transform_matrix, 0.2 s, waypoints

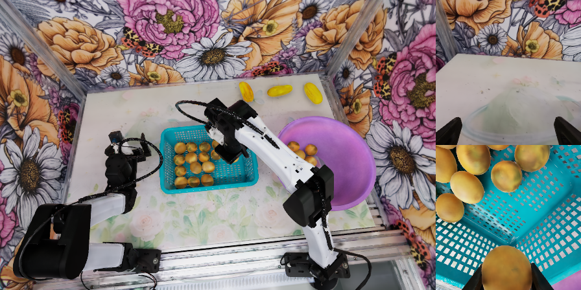R 326 -28 129, -2 -1 -100, 71 -70 -1, 43. L 392 339 116, 95 22 -23, 23 -97 1, 93. Camera 45 4 822, 42 2 -91, 2 -100 -1
right matrix: 0.699 0.715 -0.021 0.326 0.715 -0.699 -0.009 -0.028 -0.021 -0.009 -1.000 0.129; gripper: 0.043
left matrix: 0.224 0.231 0.947 0.392 0.065 -0.973 0.222 0.339 0.972 0.012 -0.233 0.116; gripper: 0.093

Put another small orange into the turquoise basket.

right matrix: 0.737 0.676 -0.013 0.332 0.676 -0.737 -0.008 -0.010 -0.015 -0.003 -1.000 0.122; gripper: 0.038
left matrix: 0.224 0.232 0.947 0.392 0.065 -0.973 0.223 0.340 0.973 0.012 -0.233 0.116
